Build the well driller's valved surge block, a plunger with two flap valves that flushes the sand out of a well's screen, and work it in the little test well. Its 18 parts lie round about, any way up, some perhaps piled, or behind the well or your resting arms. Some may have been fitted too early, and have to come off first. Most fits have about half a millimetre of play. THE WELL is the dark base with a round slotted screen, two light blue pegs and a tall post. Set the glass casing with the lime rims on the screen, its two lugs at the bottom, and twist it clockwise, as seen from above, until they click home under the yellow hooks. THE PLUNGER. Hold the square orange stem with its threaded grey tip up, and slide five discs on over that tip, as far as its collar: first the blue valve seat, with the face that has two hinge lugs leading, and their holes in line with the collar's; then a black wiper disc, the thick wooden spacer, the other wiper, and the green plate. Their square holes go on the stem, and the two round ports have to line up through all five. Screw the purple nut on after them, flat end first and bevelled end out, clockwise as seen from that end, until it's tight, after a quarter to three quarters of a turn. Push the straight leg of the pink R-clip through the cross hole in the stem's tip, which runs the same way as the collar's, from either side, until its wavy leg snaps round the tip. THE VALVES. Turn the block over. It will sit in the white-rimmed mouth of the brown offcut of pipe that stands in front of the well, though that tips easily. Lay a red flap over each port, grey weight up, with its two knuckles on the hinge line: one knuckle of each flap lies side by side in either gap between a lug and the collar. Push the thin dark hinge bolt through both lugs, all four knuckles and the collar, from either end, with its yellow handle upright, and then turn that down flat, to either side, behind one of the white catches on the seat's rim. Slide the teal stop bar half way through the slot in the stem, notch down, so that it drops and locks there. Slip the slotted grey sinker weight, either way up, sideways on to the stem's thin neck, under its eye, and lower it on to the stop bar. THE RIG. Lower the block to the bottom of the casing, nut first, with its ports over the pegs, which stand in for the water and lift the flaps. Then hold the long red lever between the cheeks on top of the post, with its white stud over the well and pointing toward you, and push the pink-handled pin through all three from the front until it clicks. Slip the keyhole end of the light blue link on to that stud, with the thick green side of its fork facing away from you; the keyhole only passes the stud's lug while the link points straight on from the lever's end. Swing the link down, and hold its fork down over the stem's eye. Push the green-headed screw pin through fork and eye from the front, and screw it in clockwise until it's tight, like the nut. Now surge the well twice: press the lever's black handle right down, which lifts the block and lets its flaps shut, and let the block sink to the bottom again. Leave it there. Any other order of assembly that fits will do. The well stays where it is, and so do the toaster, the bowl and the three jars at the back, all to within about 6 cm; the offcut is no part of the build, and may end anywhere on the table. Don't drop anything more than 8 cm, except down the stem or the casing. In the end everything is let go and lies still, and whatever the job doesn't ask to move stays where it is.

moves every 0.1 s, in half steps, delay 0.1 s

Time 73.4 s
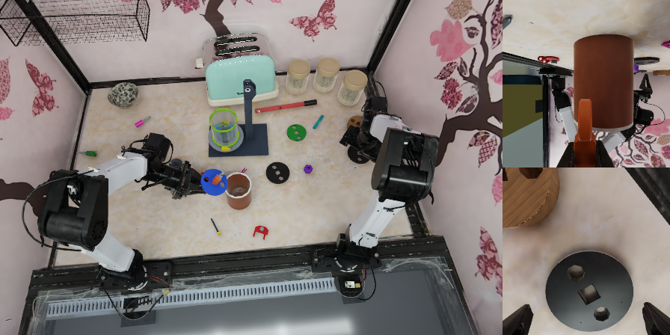C563 R590723379514596522581501442095 L467702334589544487514501599014

R508514506
R506516504
R506518502
R506520502
R506516502
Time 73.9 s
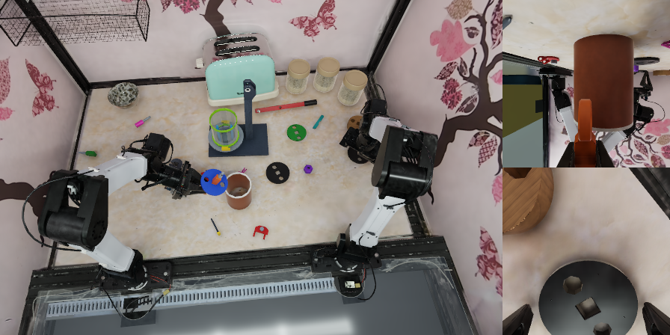C563 R591726380515596523581501441095 L467702334589544487514501599014

R504510502
R502504502
hold
R502504498
R502504498
